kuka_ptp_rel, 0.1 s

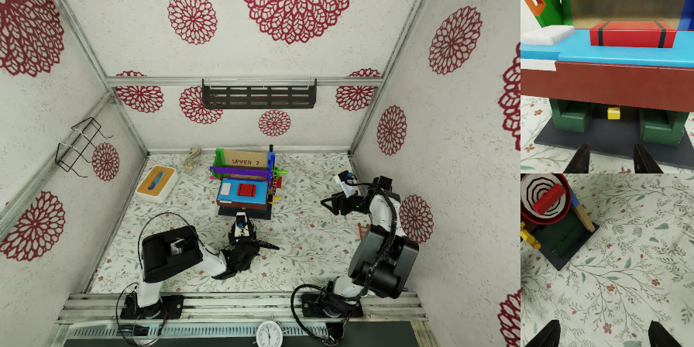R joints -29 87 61 -49 -52 -46, 330 -333 166, 53 61 -59, 55 -78 -31, 65. L joints -68 117 42 53 -69 -21, 288 5 92, 99 4 -12, 4 -100 0, 33. Camera -130 -64 879, 64 0 -77, -1 -100 0

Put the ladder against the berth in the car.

R: PTP_REL {A1 -0.56, A2 1.04, A3 1.46, A4 -1.98, A5 3.43, A6 0.60}
R: GRIP(66.6)
